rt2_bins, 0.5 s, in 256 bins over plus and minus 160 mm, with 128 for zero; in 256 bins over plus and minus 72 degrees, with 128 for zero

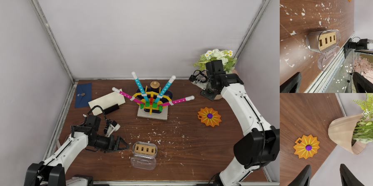R 425 -308 242, 51 -25 -82, 63 -54 56, 52. L 175 146 111, -3 -81 -58, -19 -57 80, 91. Camera -126 46 885, 65 1 -76, 0 -100 -2

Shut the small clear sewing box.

0 127 96 51 125 175 165 110 111 113 93 128 138 127 3
